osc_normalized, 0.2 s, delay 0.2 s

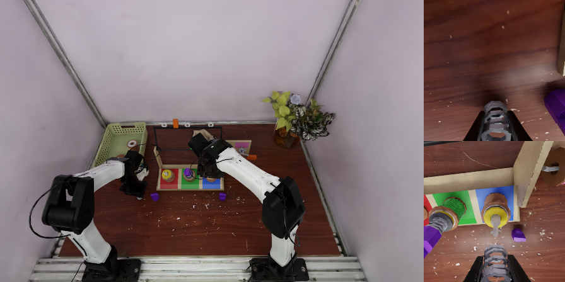R 321 -58 164, 29 3 -96, -10 -99 -6, 26. L 293 270 26, -1 1 -100, -22 -97 -1, 25. Camera -112 -68 900, 63 0 -77, -1 -100 -1

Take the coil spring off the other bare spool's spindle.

[-0.087, -0.059, -0.081, 0.013, 0.077, -0.055, 1.00, -0.004, 0.004, 0.000, 0.000, 0.003, 0.001, -0.07]
